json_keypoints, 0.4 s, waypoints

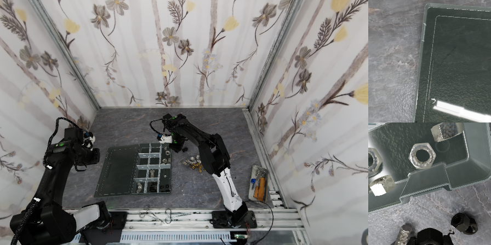R 344 -35 73, -2 2 -100, 95 -31 -3, 20. L 238 365 162, 32 5 -95, 16 -99 0, 20. Camera -130 -74 887, 64 0 -77, -1 -100 0
{"right": {"points": [346.6, -37.4, 193.2, 325.2, -28.5, 73.8, 363.2, -41.0, 72.7]}, "left": {"points": [199.8, 358.8, 275.5, 241.6, 345.1, 162.0, 235.2, 384.9, 162.0]}}

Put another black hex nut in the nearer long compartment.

{"right": {"points": [185.5, 2.7, 227.9, 169.3, 20.4, 109.9, 189.3, 20.8, 108.9]}, "left": {"points": [199.9, 358.9, 275.3, 241.6, 345.4, 161.8, 235.2, 384.8, 161.8]}}
